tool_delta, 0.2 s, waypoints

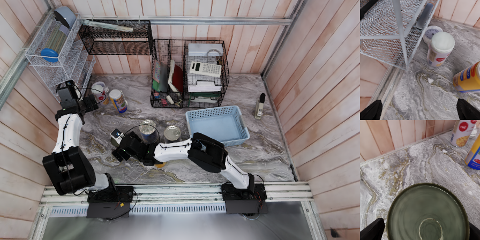R -279 859 401, -71 49 52, 58 -1 81, 87. L -454 750 556, -28 66 70, 93 0 37, 87. Camera 948, 1 85 53, 100 -1 0

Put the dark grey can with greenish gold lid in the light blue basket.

R505501510500501501500 L500500500
